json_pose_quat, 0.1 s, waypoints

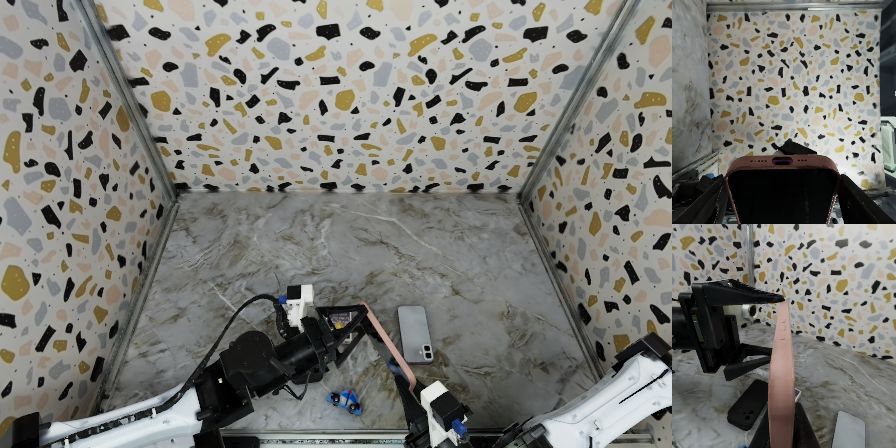R 55 -55 288, 88 48 -1, 48 -87 7, 13. L 147 15 303, 47 -88 7, -4 6 100, 74. Camera -138 62 889, 65 -1 -76, 0 -100 1
{"right": {"position": [0.055, -0.055, 0.288], "rotation": [0.151, -0.681, -0.202, -0.688], "gripper": 0.013}, "left": {"position": [0.147, 0.015, 0.303], "rotation": [0.710, 0.662, 0.163, 0.180], "gripper": 0.074}}

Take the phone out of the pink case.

{"right": {"position": [0.056, -0.057, 0.289], "rotation": [0.144, -0.677, -0.197, -0.694], "gripper": 0.026}, "left": {"position": [0.148, 0.015, 0.303], "rotation": [0.709, 0.663, 0.161, 0.180], "gripper": 0.055}}
